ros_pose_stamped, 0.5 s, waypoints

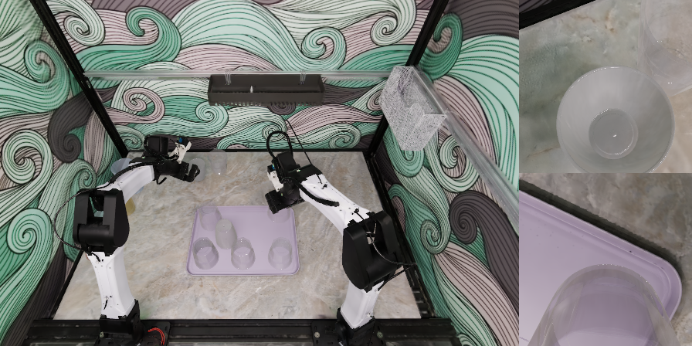R 371 -125 129, 32 17 -93, 44 -90 -1, 71. L 548 230 111, 62 -29 -73, -42 -91 0, 96. Camera -129 -58 877, 65 0 -76, 0 -100 -1
right_pose: {position: {x: 0.3709, y: -0.1253, z: 0.1290}, orientation: {x: -0.959, y: -0.218, z: -0.175, w: 0.047}}
right_gripper: {position: 0.0711}
left_pose: {position: {x: 0.5481, y: 0.2295, z: 0.1112}, orientation: {x: 0.908, y: -0.198, z: 0.360, w: 0.079}}
left_gripper: {position: 0.0958}

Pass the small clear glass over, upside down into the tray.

right_pose: {position: {x: 0.3687, y: -0.1264, z: 0.0857}, orientation: {x: -0.959, y: -0.218, z: -0.172, w: 0.048}}
right_gripper: {position: 0.0548}
left_pose: {position: {x: 0.5782, y: 0.2172, z: 0.0715}, orientation: {x: 0.908, y: -0.198, z: 0.360, w: 0.080}}
left_gripper: {position: 0.0968}
